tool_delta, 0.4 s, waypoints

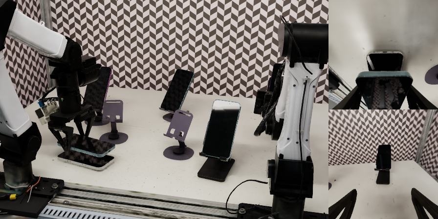R 328 424 1113, 23 9 97, 97 7 -24, 98. L -235 511 1028, 7 100 -5, 46 1 89, 71. Camera 562, 0 38 93, 100 0 0

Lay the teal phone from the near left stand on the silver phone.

R500500500 L504502514499500500483
